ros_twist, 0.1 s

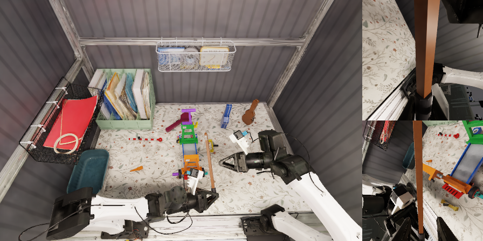R 182 -106 268, 17 87 -46, 47 -48 -74, 32. L 83 -65 186, 23 -94 -23, -45 -32 83, 16. Camera -107 67 894, 63 -1 -78, -2 -100 0

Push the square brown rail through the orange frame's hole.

right_twist: {linear: {x: -0.002, y: 0.003, z: -0.007}, angular: {x: 0.00, y: 0.00, z: 0.00}}
right_gripper: {position: 0.031}
left_twist: {linear: {x: 0.000, y: 0.000, z: 0.000}, angular: {x: 0.00, y: 0.00, z: 0.00}}
left_gripper: {position: 0.000}
